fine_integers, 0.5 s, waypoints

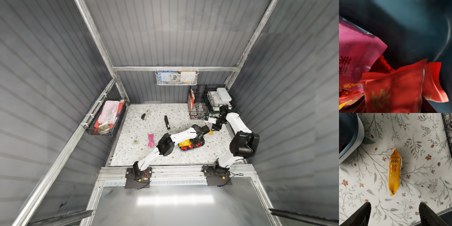R 327 -339 132, 15 12 -98, 90 -43 8, 64. L 209 -184 44, -2 -21 -98, 50 -85 17, 50. Camera -114 66 882, 63 -1 -78, -2 -100 0
32743,-33850,13165,-26234,-16573,-3005,6353,20937,-18401,4447,28439,7604,-1113,4981

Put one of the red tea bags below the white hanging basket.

32734,-33848,13169,-26251,-16559,-2975,6381,20626,-17213,6915,28653,7695,-1197,3992
